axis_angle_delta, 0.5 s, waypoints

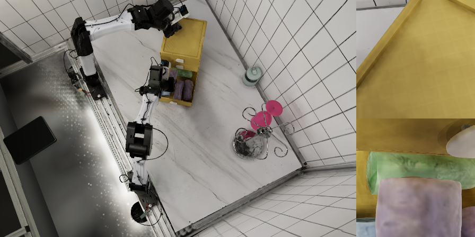R 364 97 79, 62 23 -75, 69 -62 38, 31. L 487 264 236, 69 -6 -73, -9 -100 0, 0. Camera 163 -364 1391, 10 20 -97, 89 -45 0

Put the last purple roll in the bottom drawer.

right position: 0.7 0.0 -0.8; rotation: -0.33 -0.94 -0.13 1.6; gripper: 1.4
left position: -0.4 0.0 -0.9; rotation: 0.22 0.96 0.19 2.1
